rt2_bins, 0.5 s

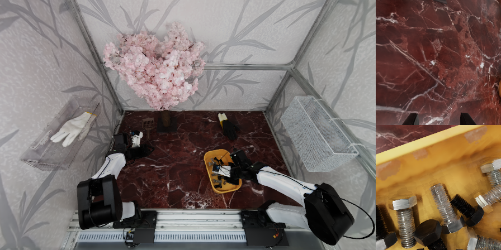R 206 -143 54, 25 39 -89, 96 -21 18, 26. L 325 267 124, 54 -54 -65, -10 -80 59, 33. Camera -115 61 880, 63 -1 -77, 0 -100 1

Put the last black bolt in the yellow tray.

0 155 102 177 129 127 128 181 128 128 128 128 128 128 160
